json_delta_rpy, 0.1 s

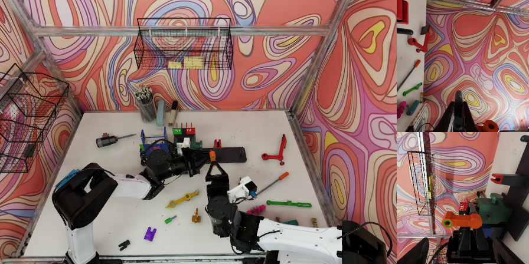R 244 -112 229, 99 6 -9, -8 -10 -99, 76. L 330 -94 200, 34 -94 6, 7 9 99, 9. Camera -129 -56 880, 64 0 -77, -1 -100 0

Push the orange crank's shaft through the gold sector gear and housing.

{"left": {"position": {"x": 0.5, "y": -0.4, "z": 0.5}, "grip": 0.00}}
